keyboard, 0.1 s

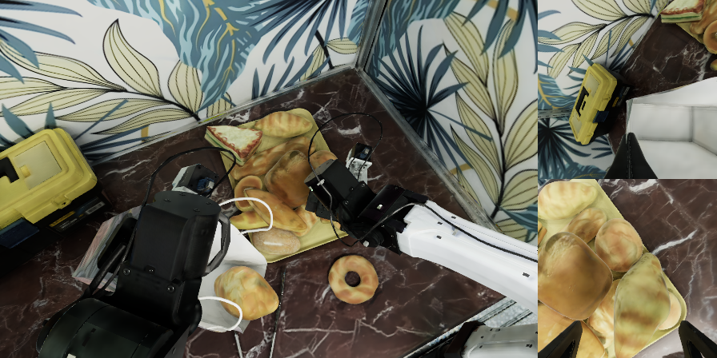R 135 650 289, 0 82 57, 96 15 -22, 86. L -166 435 153, -41 64 65, 73 66 -18, 2. Camera 774, -1 89 46, 100 1 0

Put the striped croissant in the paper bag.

R> r1 L> x2
